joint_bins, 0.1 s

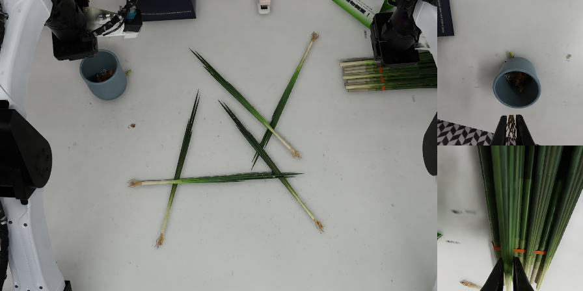R joints 5 147 137 -74 -3 88, 513 -251 39, 8 6 -100, -99 -12 -9, 7. L joints -2 130 130 -81 0 77, 471 296 137, 13 0 -99, -97 -19 -13, 12. Camera 12 -1 876, 35 7 -93, 4 -100 -6

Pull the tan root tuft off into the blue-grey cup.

128 127 126 130 128 128 59 128 128 126 130 128 128 28
